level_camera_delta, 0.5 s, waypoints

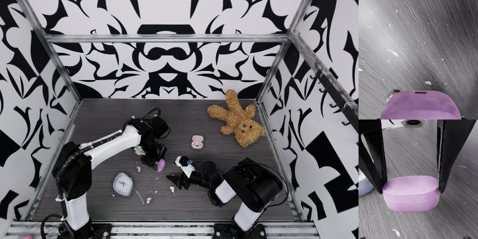R -23 804 350, -89 24 39, 42 8 90, 73. L -86 788 374, 21 97 -10, 48 -1 88, 59. Camera 891, 1 78 62, 100 -1 0

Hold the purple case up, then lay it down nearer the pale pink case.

R498497503509501501501 L500497506498494499495
